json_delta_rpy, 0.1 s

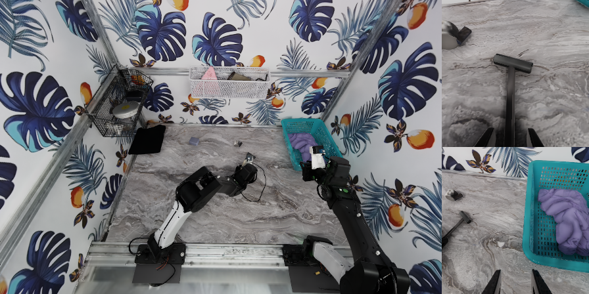R 330 -311 204, 86 12 -50, 15 -99 1, 28. L 420 -84 21, 82 -29 -49, -33 -94 0, 27. Camera -125 63 881, 63 0 -78, 1 -100 1

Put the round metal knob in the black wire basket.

{"left": {"position": {"x": 2.1, "y": 3.1, "z": 19.1}, "rotation": {"roll": 0.3, "pitch": -0.2, "yaw": -1.1}, "grip": 0.31}}
